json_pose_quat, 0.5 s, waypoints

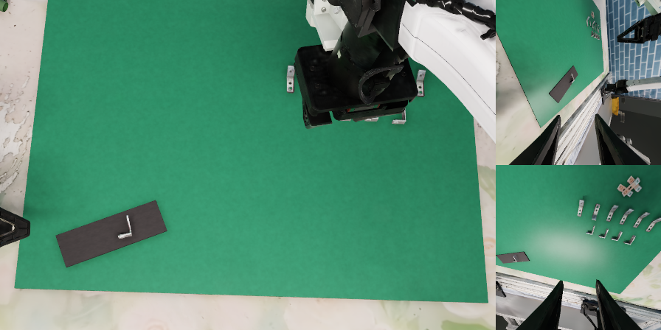R 304 -155 127, -4 8 -100, 18 -98 -8, 46. L 194 172 99, 9 -85 -52, -19 -53 83, 45. Camera 1 -3 854, 32 -8 -94, -4 -100 7
{"right": {"position": [0.304, -0.155, 0.127], "rotation": [0.040, -0.995, -0.090, 0.017], "gripper": 0.046}, "left": {"position": [0.194, 0.172, 0.099], "rotation": [0.482, 0.870, -0.064, 0.085], "gripper": 0.045}}

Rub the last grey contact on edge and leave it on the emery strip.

{"done": true}
